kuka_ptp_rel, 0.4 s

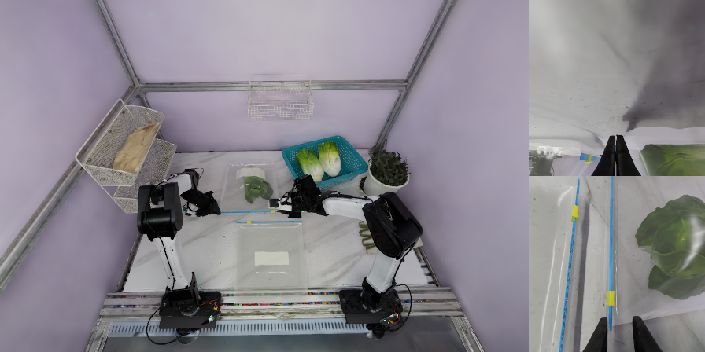R joints 32 102 57 -4 -21 -59, 341 -14 71, 31 63 -71, 92 0 40, 21. L joints 6 114 74 -53 30 -84, 349 253 28, -1 -51 -86, 100 0 -1, 1. Camera -162 52 874, 65 0 -76, -1 -100 -1

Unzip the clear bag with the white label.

R: GRIP(20.5)
L: PTP_REL {A1 -0.03, A2 -0.03, A3 -0.12, A4 0.38, A5 0.15, A6 0.22}
L: GRIP(0.0)
